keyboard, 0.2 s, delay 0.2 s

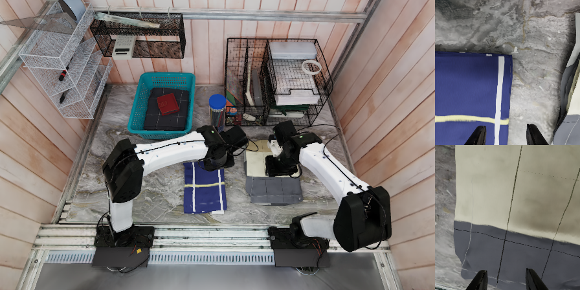R 207 807 392, -17 98 11, 98 15 15, 33. L 16 799 423, 8 96 27, 98 -12 14, 34. Camera 909, 1 85 53, 100 -1 0

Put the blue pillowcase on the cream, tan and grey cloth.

R> a43 f11 s8 L> a37 f12 s9
